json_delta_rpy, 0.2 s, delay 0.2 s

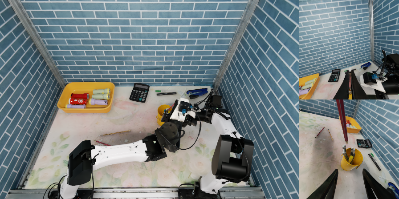R 365 -235 177, 41 81 -43, 91 -29 30, 57. L 292 -185 364, 97 -21 11, -19 -96 -19, 6. Camera -124 -62 888, 64 -1 -77, -1 -100 0

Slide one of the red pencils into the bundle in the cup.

{"left": {"position": {"x": 4.4, "y": -2.1, "z": -13.7}, "rotation": {"roll": 0.8, "pitch": 0.2, "yaw": -0.1}, "grip": 0.00}}
